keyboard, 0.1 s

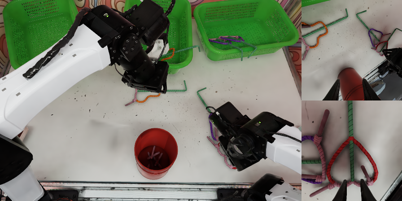R 273 653 154, 19 98 8, 43 -1 -90, 21. L 32 487 285, 41 91 4, 85 -37 -38, 34. Camera 690, 3 89 45, 100 -3 0

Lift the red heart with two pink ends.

R> f2
